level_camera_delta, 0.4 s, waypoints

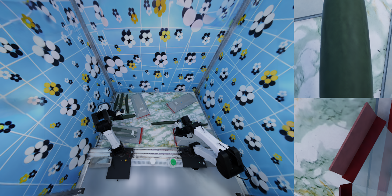R 228 850 271, -50 87 3, 87 50 -6, 1. L -294 831 444, 64 77 4, 12 -5 -99, 35. Camera 915, -3 76 65, 100 4 0

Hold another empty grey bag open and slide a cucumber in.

R499476497510491547499 L499484506506500501497
